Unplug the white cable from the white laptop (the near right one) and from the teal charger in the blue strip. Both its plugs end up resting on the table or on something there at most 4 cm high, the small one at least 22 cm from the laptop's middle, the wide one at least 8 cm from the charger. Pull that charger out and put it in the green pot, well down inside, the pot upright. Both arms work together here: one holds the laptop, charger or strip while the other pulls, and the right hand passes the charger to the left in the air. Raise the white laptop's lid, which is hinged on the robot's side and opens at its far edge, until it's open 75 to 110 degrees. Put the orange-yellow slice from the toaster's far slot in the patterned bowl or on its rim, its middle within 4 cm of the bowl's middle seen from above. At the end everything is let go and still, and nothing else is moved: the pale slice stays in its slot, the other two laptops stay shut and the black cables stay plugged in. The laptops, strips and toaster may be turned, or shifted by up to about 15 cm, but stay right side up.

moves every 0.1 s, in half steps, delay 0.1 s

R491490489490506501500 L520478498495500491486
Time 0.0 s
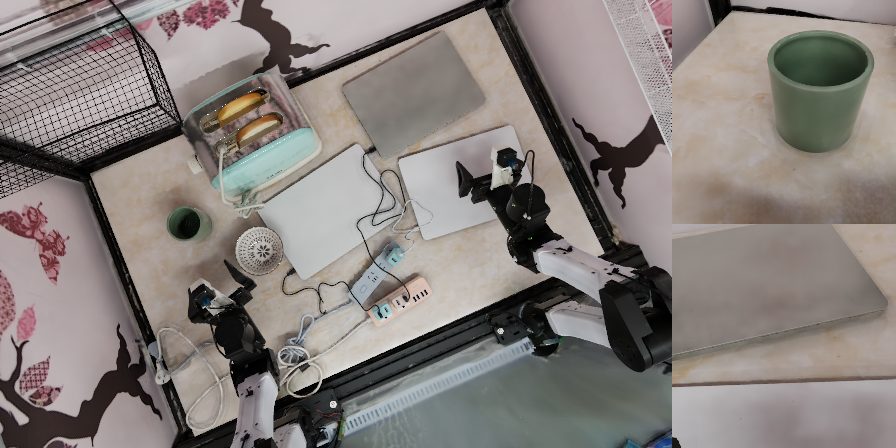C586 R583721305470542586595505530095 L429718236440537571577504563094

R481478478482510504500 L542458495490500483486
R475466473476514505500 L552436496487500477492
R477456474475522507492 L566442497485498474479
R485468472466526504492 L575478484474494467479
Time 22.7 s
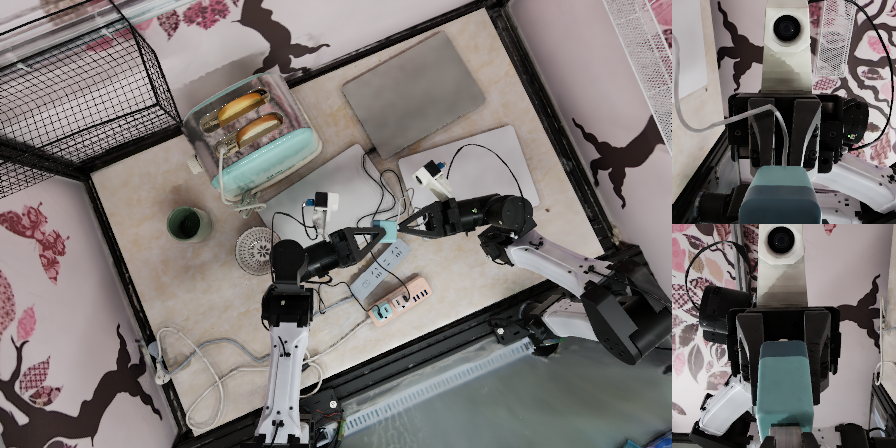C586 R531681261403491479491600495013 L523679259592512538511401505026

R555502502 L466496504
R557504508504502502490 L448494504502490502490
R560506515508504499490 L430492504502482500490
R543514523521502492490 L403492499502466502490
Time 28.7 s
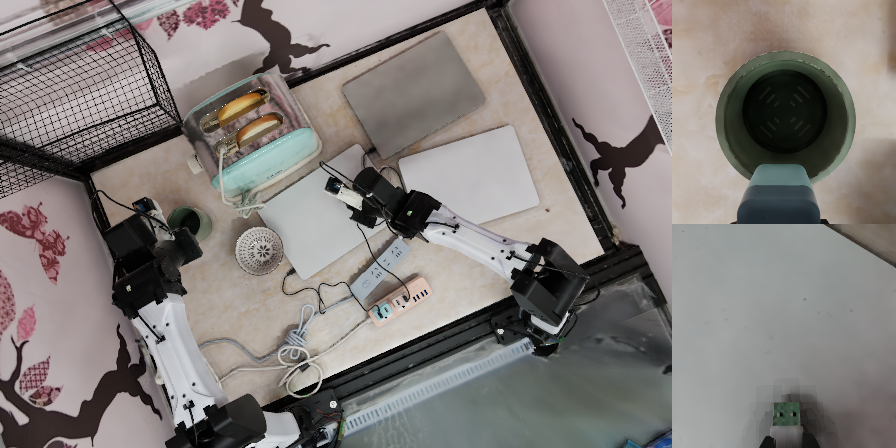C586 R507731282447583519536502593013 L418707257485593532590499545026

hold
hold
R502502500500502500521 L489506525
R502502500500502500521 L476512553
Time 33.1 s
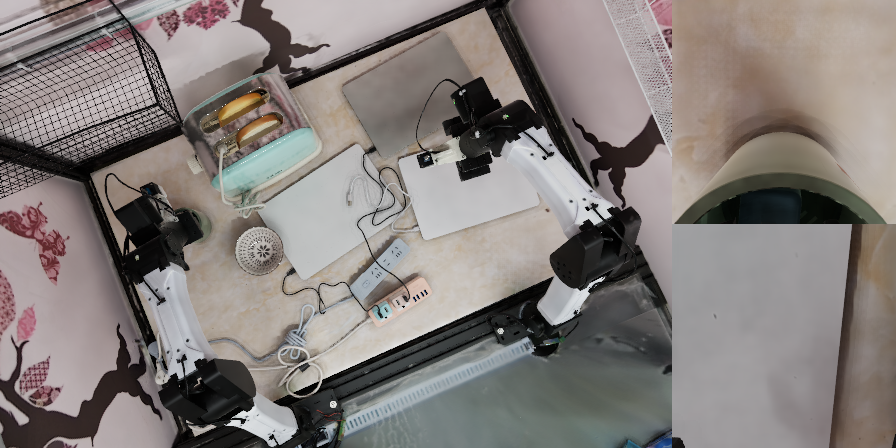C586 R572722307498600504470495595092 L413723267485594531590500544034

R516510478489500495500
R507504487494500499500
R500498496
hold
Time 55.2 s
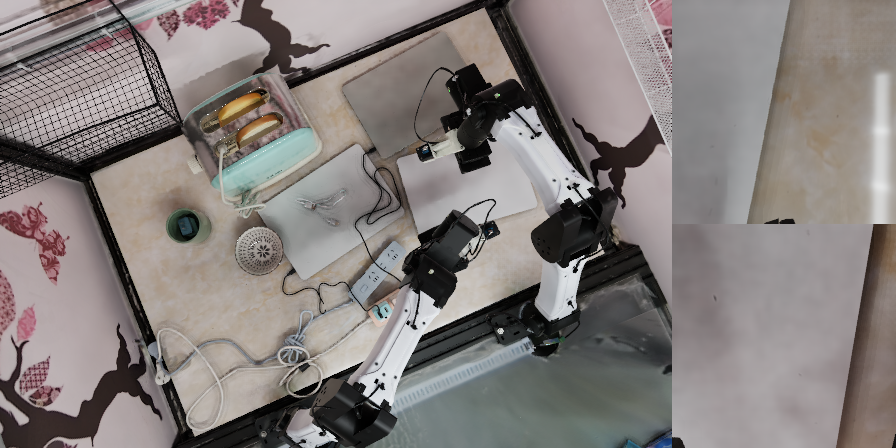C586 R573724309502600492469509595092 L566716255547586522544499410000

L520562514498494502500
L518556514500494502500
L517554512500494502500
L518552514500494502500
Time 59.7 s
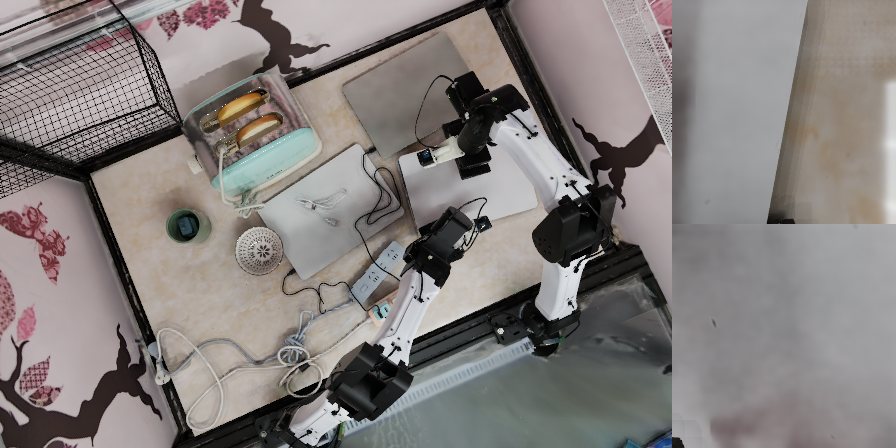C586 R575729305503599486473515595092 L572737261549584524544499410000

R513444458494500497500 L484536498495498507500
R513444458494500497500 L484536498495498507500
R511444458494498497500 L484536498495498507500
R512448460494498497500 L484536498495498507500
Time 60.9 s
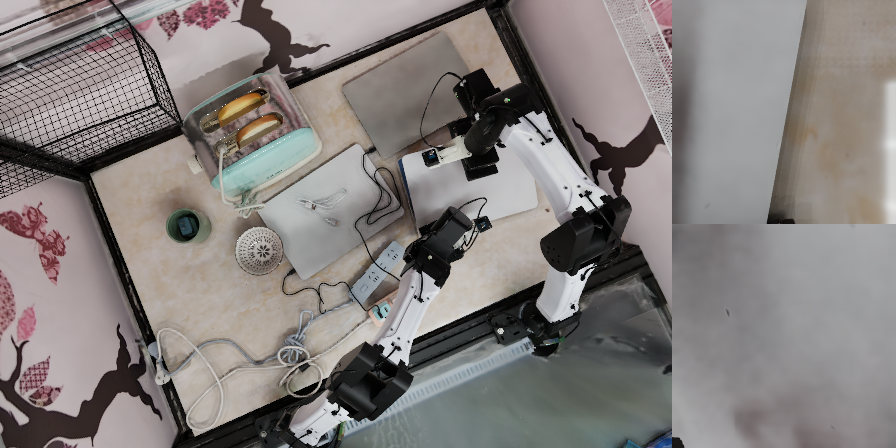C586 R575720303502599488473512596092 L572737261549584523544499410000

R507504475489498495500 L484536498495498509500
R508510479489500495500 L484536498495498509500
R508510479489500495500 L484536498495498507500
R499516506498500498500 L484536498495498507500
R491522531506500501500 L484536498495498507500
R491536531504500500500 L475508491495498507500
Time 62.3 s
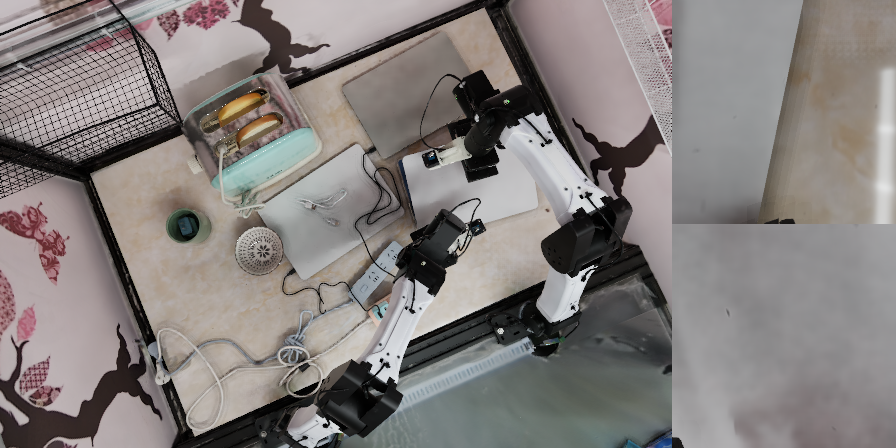C586 R576720302504599488473513596093 L564727256546586522547498412000

R517414434513498505500 L428330484514466482500
R519414433519500506500 L426338486514462480500
R520426431521500508500 L424352484512460481500
R520450429521500506500 L418388483506462479514
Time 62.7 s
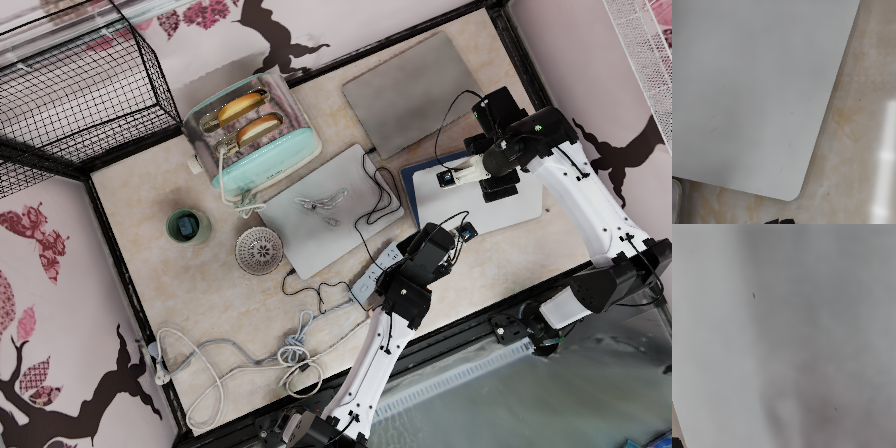C586 R580703288501600497472503596093 L552702254548579537561500421000

R519468433521502506500 L416416487502462478507
R513486452517502504500 L426440490500468480500
R511494454521502506500 L427454494500470478500
R513498452525502505500 L425456496499470474500
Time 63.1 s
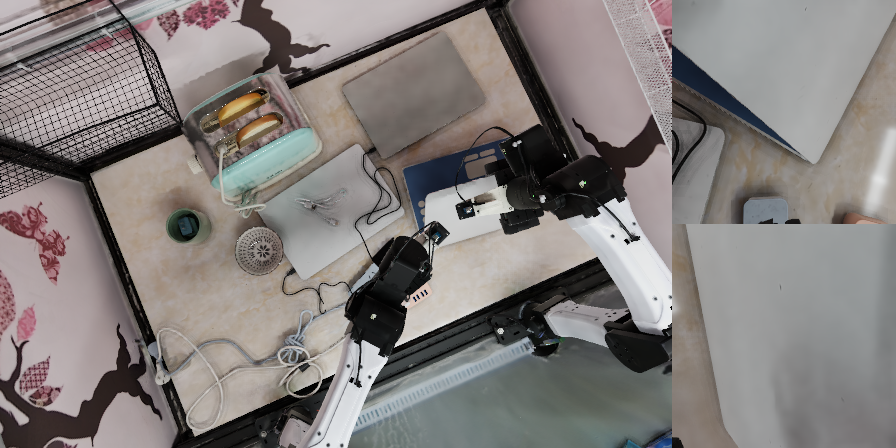C586 R583694277497600508472492596093 L541696253546577543573494432004

R511504456523502505500 L433456497501474474500
R511506456521502506500 L432454500503474470507
R508512463521502506500 L433452497504474467507
R505516475519502504500 L441456495505478469505
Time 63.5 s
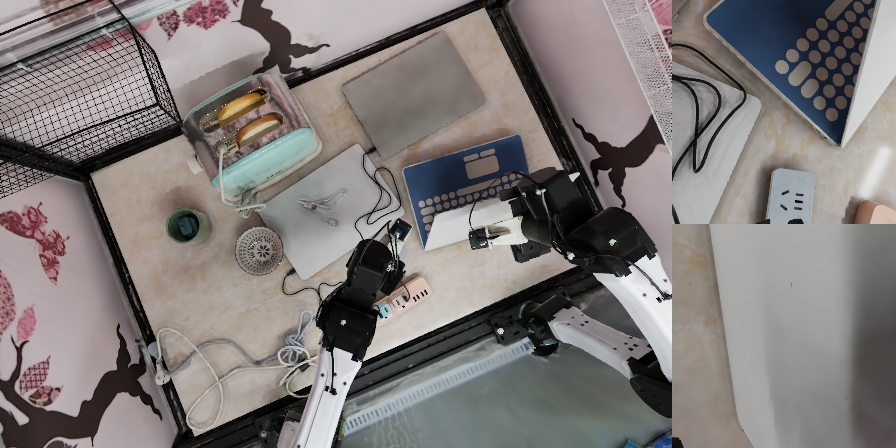C586 R586691266493597522472477593093 L528697253545576548582485446009

R505516473519502504500 L437454497505476469505
R502518478519504504500 L436454499504474467505
R500518486519504504500 L443456496505478469500
R494514503513504505500 L437458497505476469505
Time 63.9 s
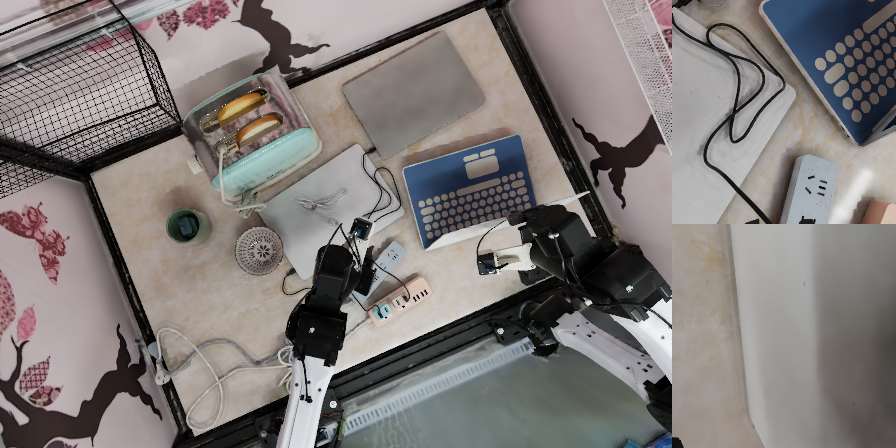C586 R589691257490595531472468590093 L515697253545572552588474460015

R488510521508506503500 L435456497505476469505
R483510530506506503500 L443458496505478471500
R478494541508504503500 L437458495505478471500
R478480551506504501500 L437460495505478471500
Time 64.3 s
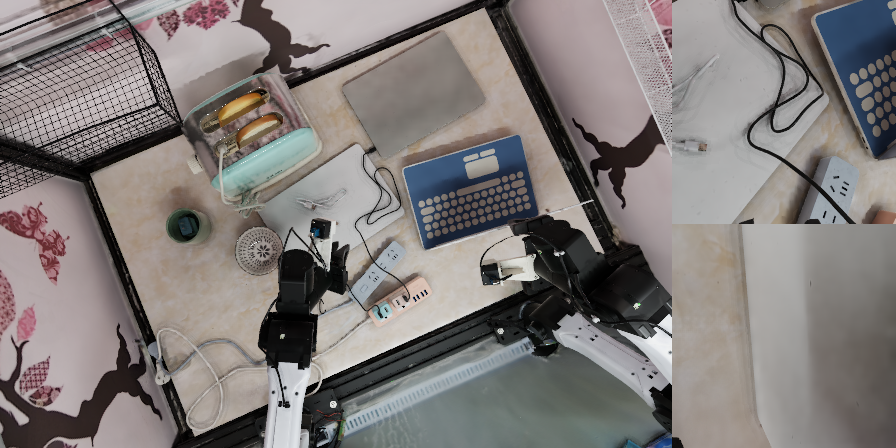C586 R590691254489594532472466590093 L503697253545569557589462476020

R476474555508504503500 L443462494505480473500
R471446562511504507500 L439462495505478473509
R467426566513502509500 L439462493505478473509
R469420562513500511500 L443462494505480475505
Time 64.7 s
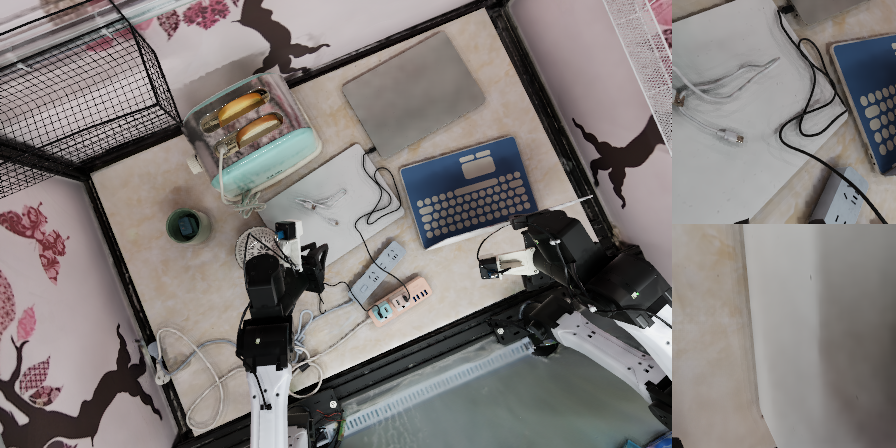C586 R590688256493596529473471592093 L491697253543566561587452490026

R459436563508500519500 L437462495505478475500
R452458560503502526500 L435462495505476473500
R448470556501500530500 L443466494505480475500
R440476557500500536500 L439470495503478473509
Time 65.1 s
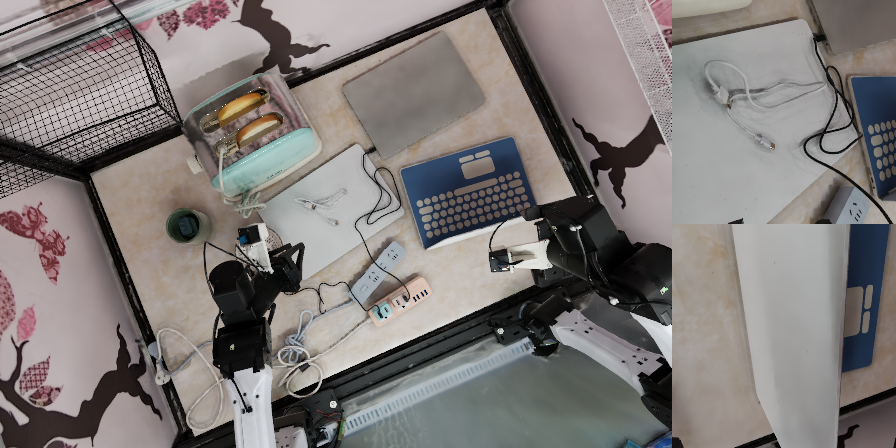C586 R589679259490596525478474594093 L477696253540562567580441507028

R434478560499500542500 L437474495501478474509
R435478562503500542500 L443478496501480476505
R431478564503500546500 L437480499499478476500
R427476565501500548500 L434478501501476474500
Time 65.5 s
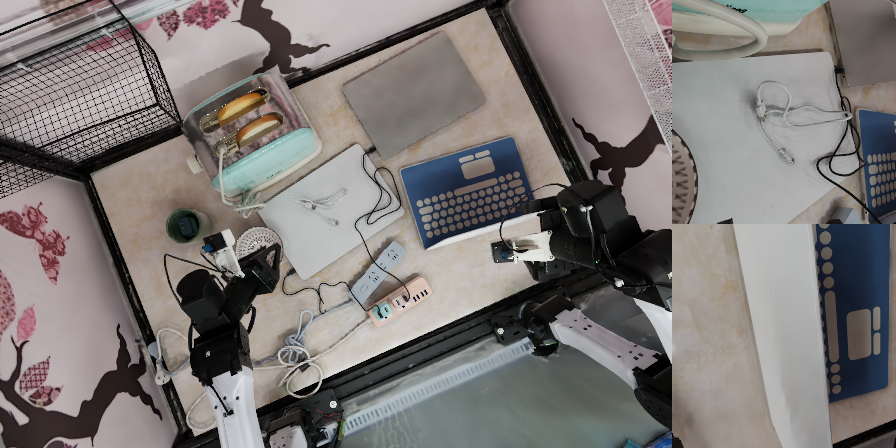C586 R586678259479596516485481597093 L466697252537560571571433520037

R429474568505502546500 L440472503502480478500
R428474573505502548500 L432468506503478477509
R428472573506504550500 L430464508503476475509
R434472574507504547500 L438466505503480477505
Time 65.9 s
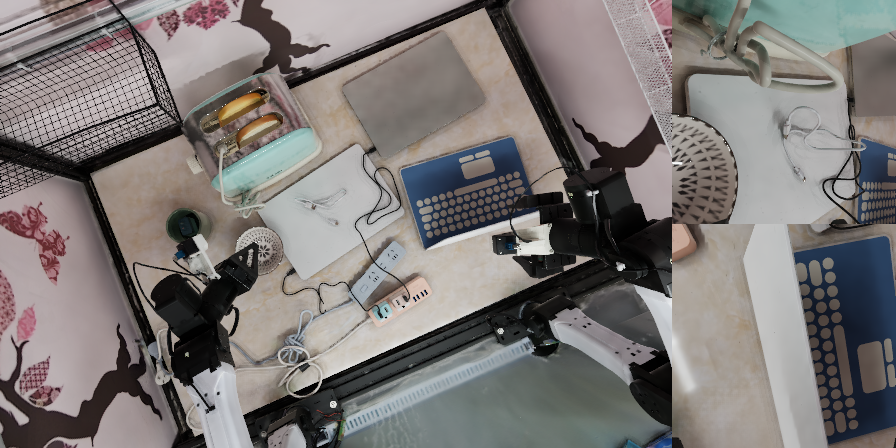C586 R582677259467594509490487599093 L455698252533559574561427531043

R430470576506506550500 L434470507501476476505
R430468578504506552500 L431472510499474474500
R436470576507506547500 L445472510500478478500
R434468578506506550500 L442476519499476474500
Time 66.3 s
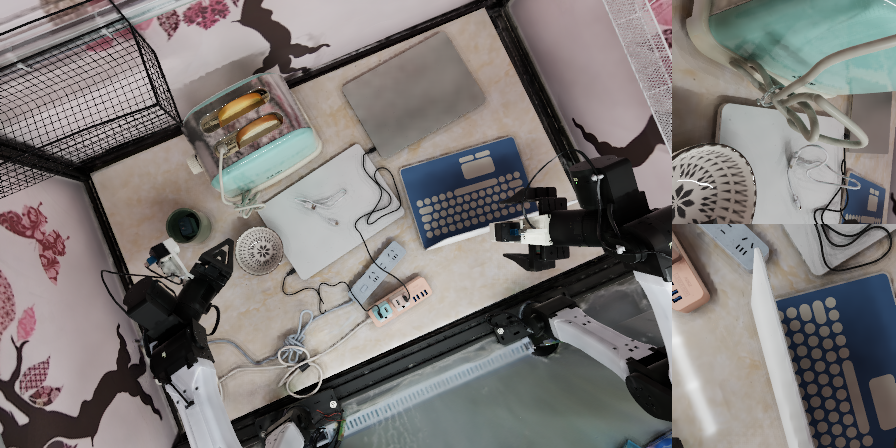C586 R577676261452588502496495600093 L443698253528558577547422542049

R430466576504508554500 L441478527497472472500
R440472575507506545500 L454478523500478478500
R440474575505506548500 L453480533499474476500
R440476573502506550500 L451480546497468474500
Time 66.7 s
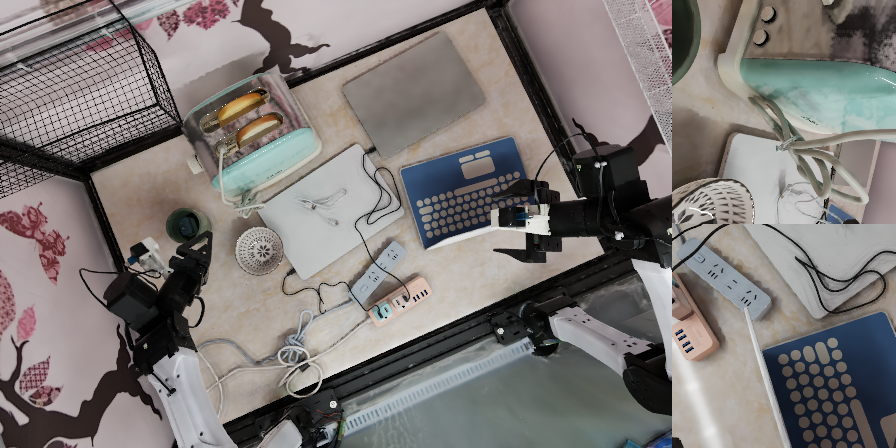C586 R572672263437578499502503600093 L434700256525558577529419551049

R448482570505506544500 L457476543500474482500
R457486567512504533500 L456480555500472484500
R467486564517502524500 L461482563498470482500
R475486561520500518500 L463480563500472484500
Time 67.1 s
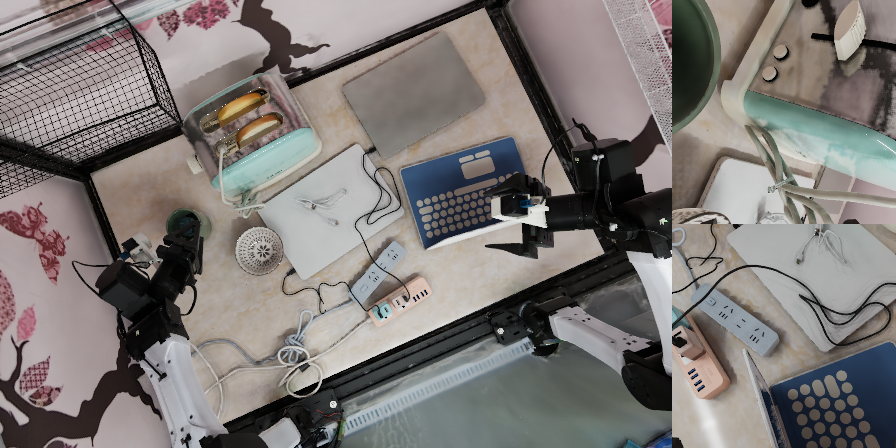C586 R568672264429570496504510599093 L428701262521559578514419557049

R477490561520500516500 L468484570498470484500
R479492561520500514500 L473484567498470482500
R480492559522500514500 L472482572498472484500
R483488548521500512500 L478478551501478490500
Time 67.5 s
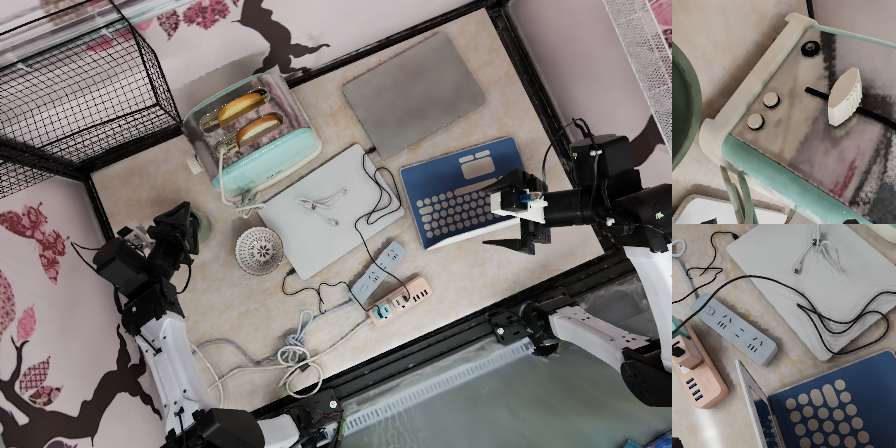C586 R567672267426568496504511599093 L423704274515560578496421561049

R486486538521500510500 L480478540501480492500
R489488529519500506500 L484478534501482492500
R493492523515500504500 L484478538501484494500
R496494517510500503500 L488482536501486494500
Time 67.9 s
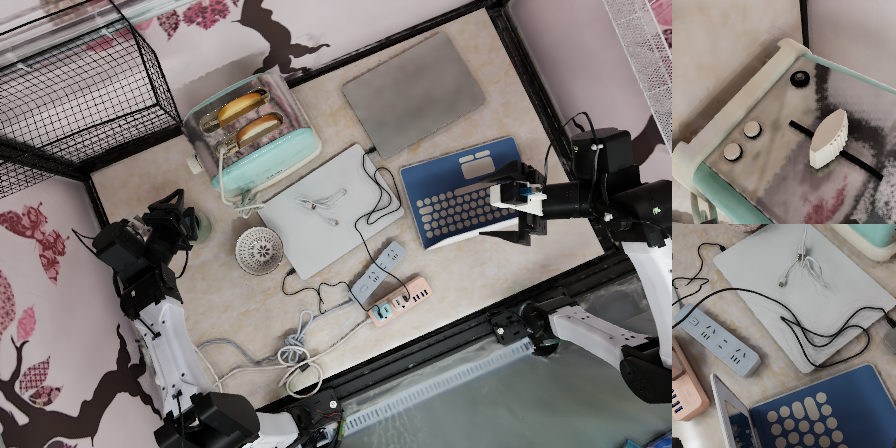C586 R565671271424565500504504600093 L420704279511561579487423562049

R499498510506500501500 L491482529501488494500
L491480525502490496500
L493480523502492496500
L492480521502492496500
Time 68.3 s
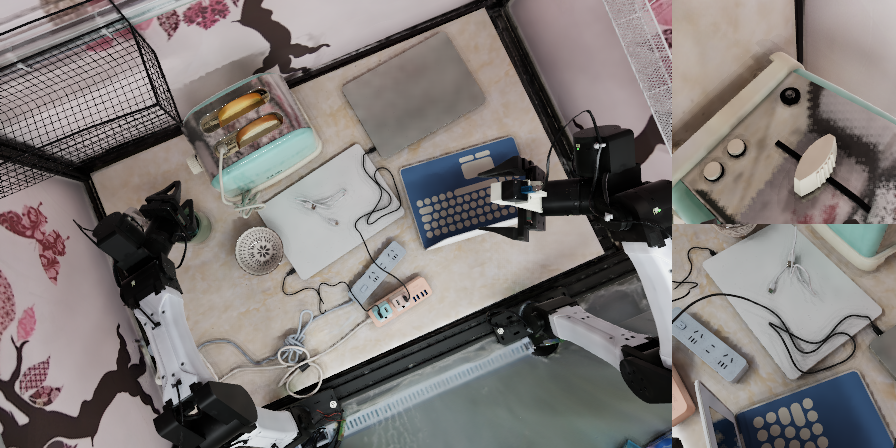C586 R565670272423564502504501600093 L419705282510561579482423562049

L496482521500492496500
L500484514500494498500
L501484510
L503482506
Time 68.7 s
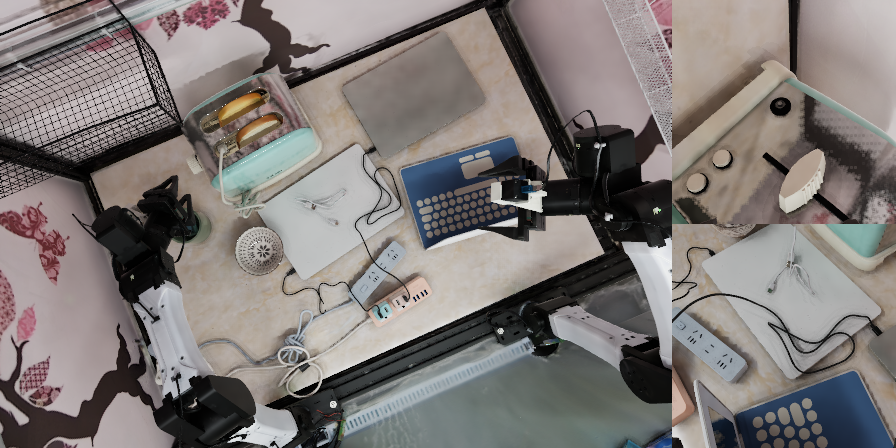C586 R565670272423564503504501600093 L418705285508561579478424561049

L500482504
L500482504
L500480504
L502482504
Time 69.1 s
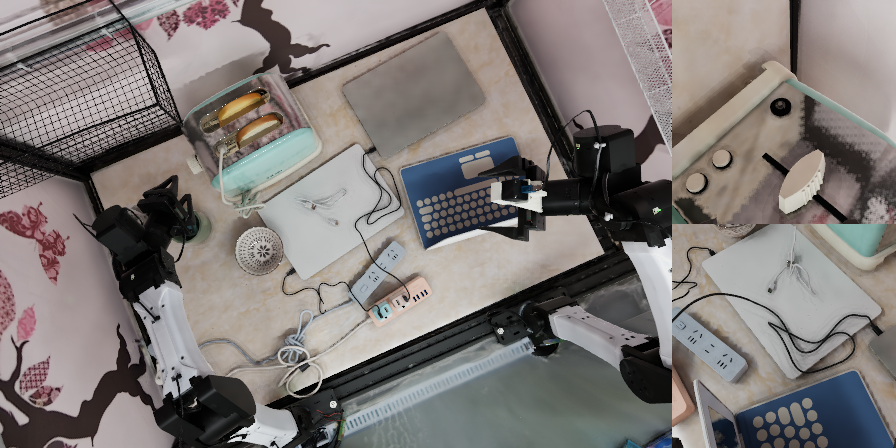C586 R565670272423564502504501600093 L418705285508561579478424561049

L502486504
L502492500
L500494500
L500494500
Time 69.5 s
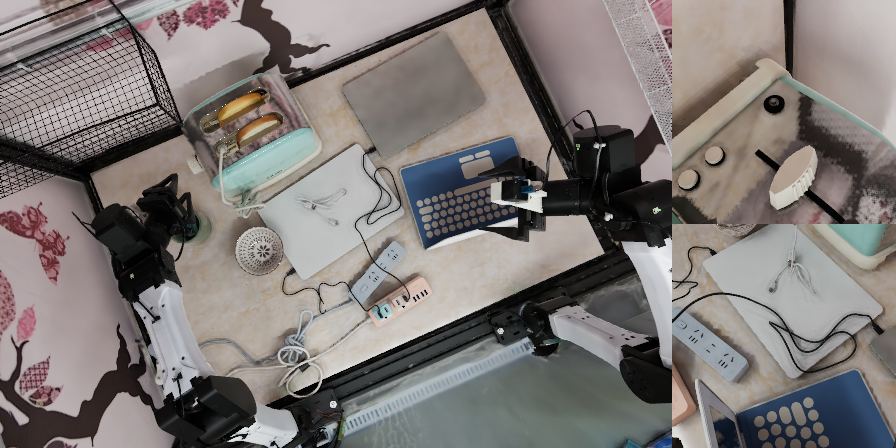C586 R565670272424564502504502600093 L418703286508561579478424561049

L498494500
L500494500
L500494500
L500494500
L500494500
L500494500
L500494500
L500494500
L500494500
L500494500
L500494500
L500496500
L498494500
L500496500
L505508524500504500500
L509518543500506500500
L509524543500506500500
L513556541494506497500
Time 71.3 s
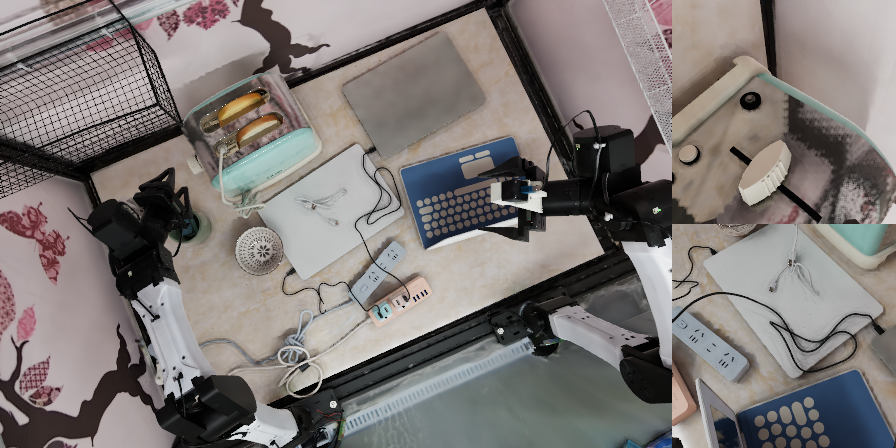C586 R565670272424564502504502600093 L418699289507558581481421559049

L510576533489504493500
L503570528491502495500
L503564524491502495500
L504556520491500495500
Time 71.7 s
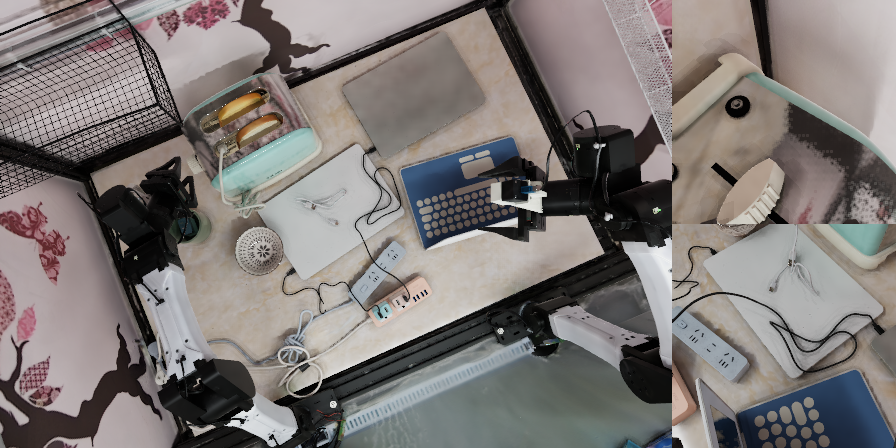C586 R565670272424564502504502600093 L420703295510559580482422560049

L503552524494500497500
L502552516493500495500
L506556513491500495500
L510558515491502495500
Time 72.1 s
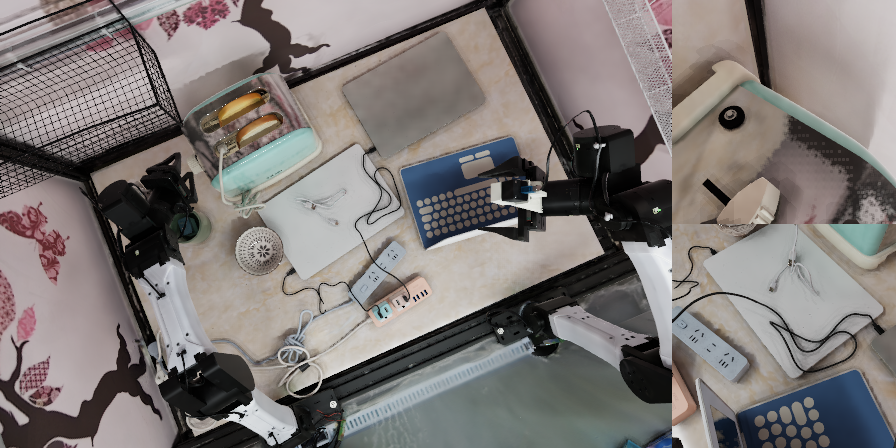C586 R565670272424564502504502600093 L419704297509559581482422559049

L510558519493502495500
L512556521493502495500
L516554518493504495500
L518550516493504495500
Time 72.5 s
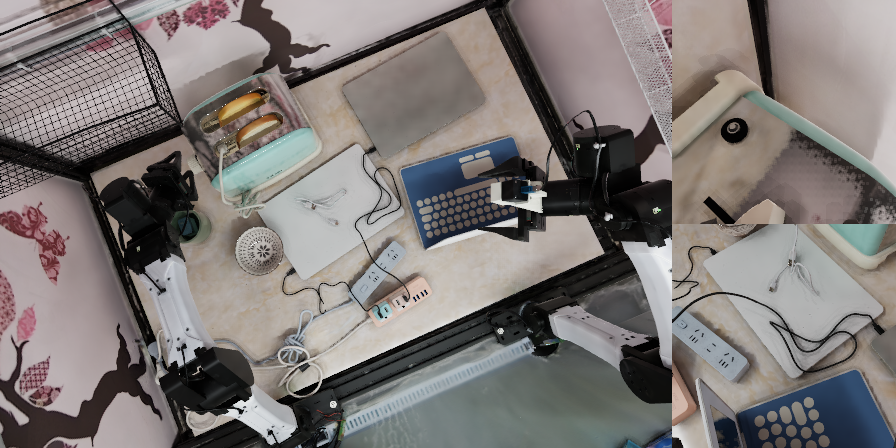C586 R565670272424564502504502600093 L418706299507559580481422560049

L517546512495506494500
L517542510495506494500
L517540510495506494500
L517540510495506494500
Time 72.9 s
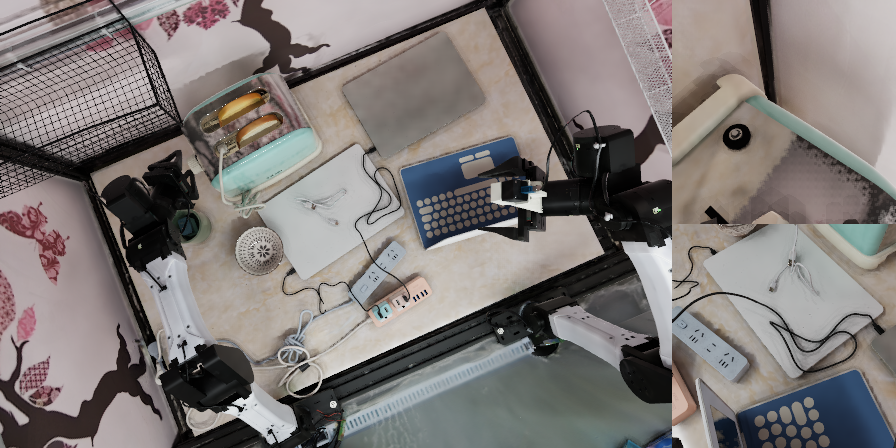C586 R565670272424564502504502600093 L418708299507560580481422560049

L519536508495506494500
L514526502497504494494
L500508498500500498494
L491500495500498498488
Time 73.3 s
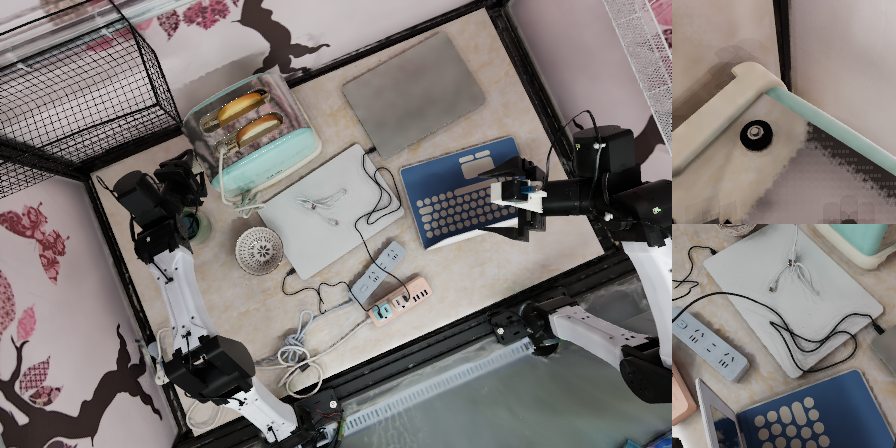C586 R565670272424564502504502600093 L422712301511561578481424562046

L491500495500498500488
L494500497500500500488
L496502496500498500488
L495504494498498498488
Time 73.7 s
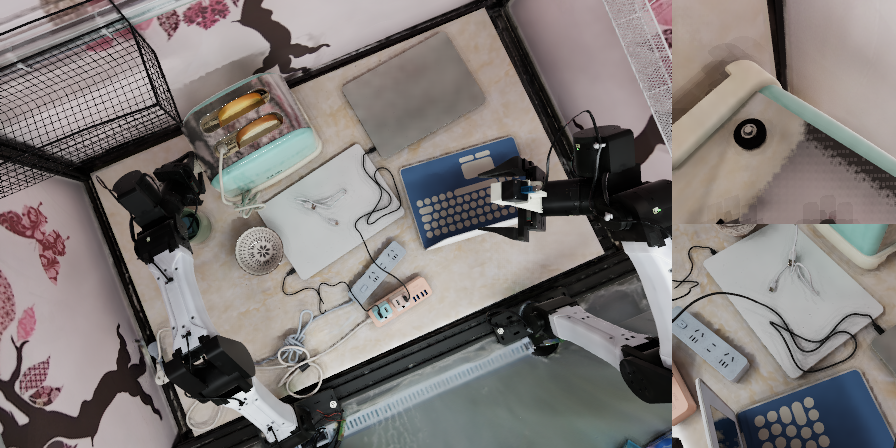C586 R565670272424564502504502600093 L422712302511560579481423561031

L495504494498498498494
L495504494498498498494
L497504494498498498494
L497504494498498498504
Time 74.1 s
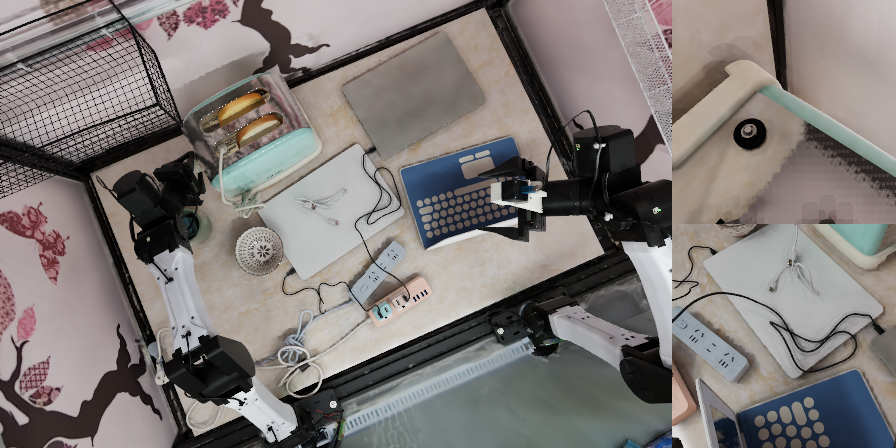C586 R565670272424564502504502600093 L422712302512560579481423561031

L497504494
L497504494
L497504494
L497504494
L497504494
L497504494
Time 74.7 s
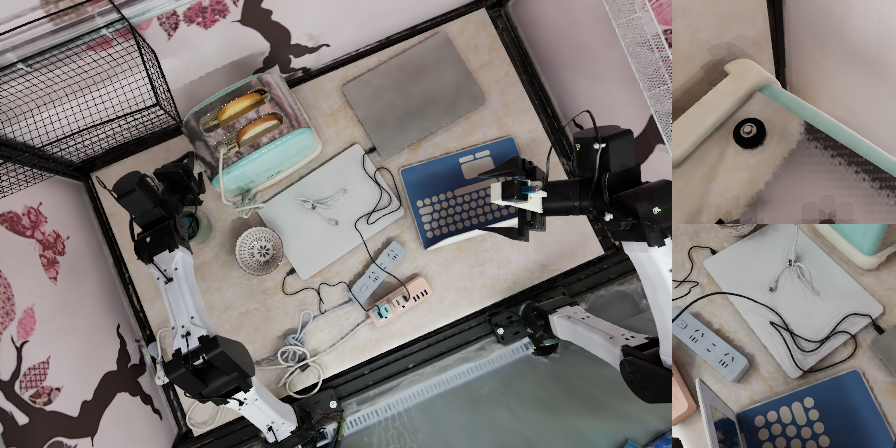C586 R565670272424564502504502600093 L422712302512560579481423561031

L497504494
L497504494
L498504496
L500504496
L500504496
L500504496
L500504496
L500504496
L500504496
L500502496
L500504496
L498502496
hold
L505496487498494502500
L513492476498488502500
L520490466498482500500
L526490461498480498500
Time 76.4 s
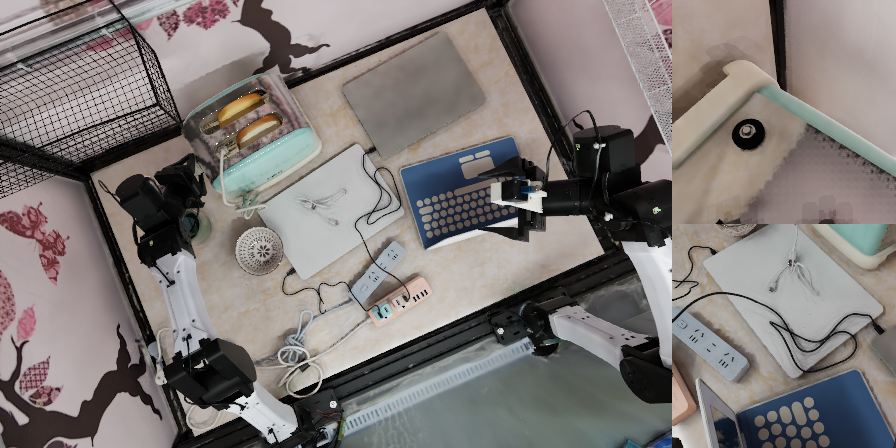C586 R565670272424564502504502600093 L422712300508560580480423560031

L534488460498478498500
L540488461500478498500
L546488463500476498500
L553488466502476496500
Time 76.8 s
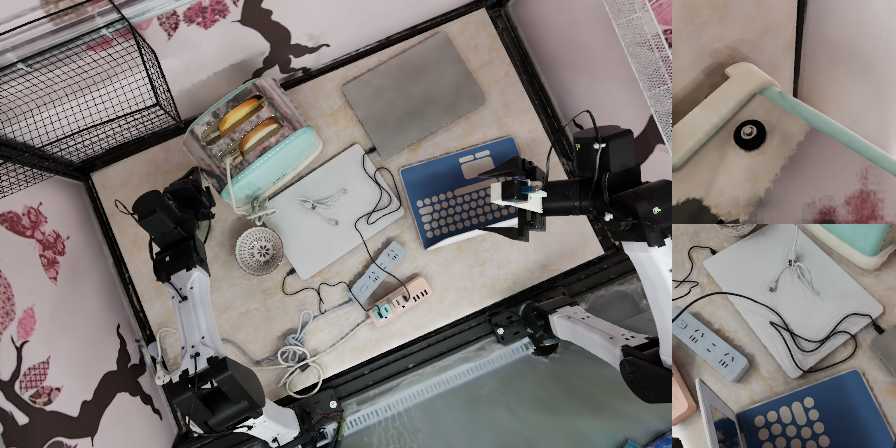C586 R565670272424564502504502600093 L425712292497561579473423558031

L559488467502474496500
L564486465504472496500
L575486465504470496500
L579486467503470494500
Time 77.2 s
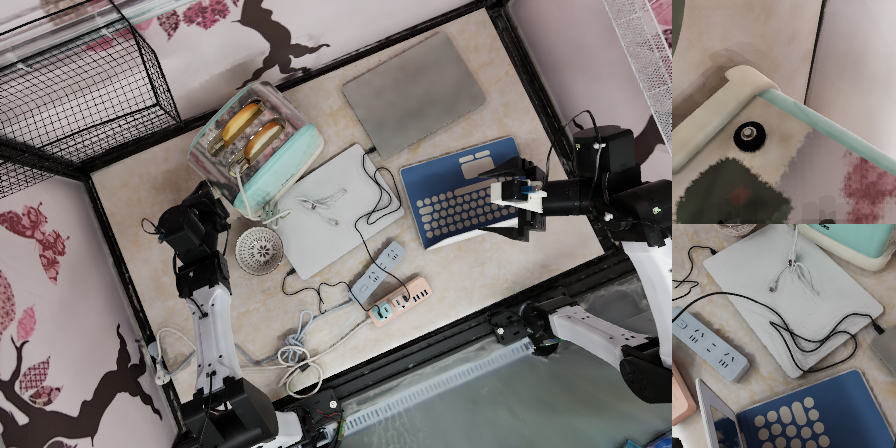C586 R565670272424564502504502600093 L431712285483561577465423553031

L581486471504470496500
L585486472506470495500
L595488471505476491500
L604490476507484489500
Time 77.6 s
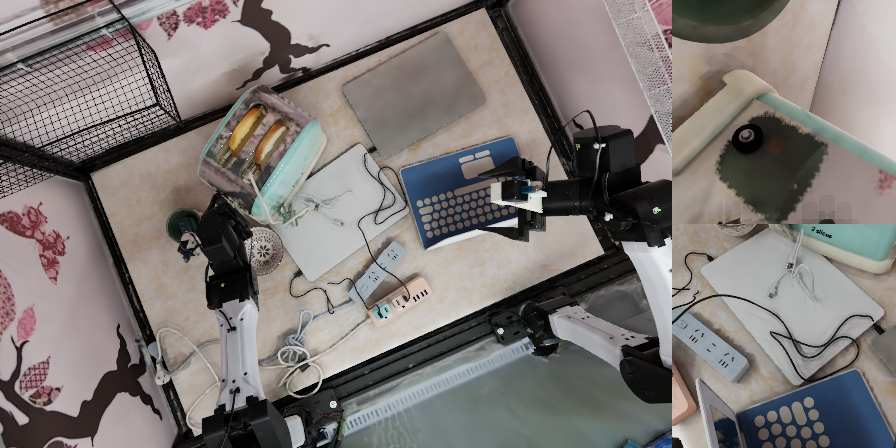C586 R565670272424564502504502600093 L438711278467561572459422547030

L613490483507500487500
L620490492508514485500
L625488502508524483500
L620488513506530483500
